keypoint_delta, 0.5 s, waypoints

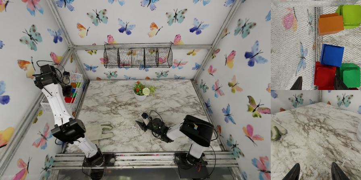R 28 808 371, -75 28 60, 62 0 78, 53. L -444 573 441, -26 89 38, 96 27 1, 46. Camera 897, 0 78 63, 100 0 0

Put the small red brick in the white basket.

R500500500497500496503500504 L512459479508478540507479541
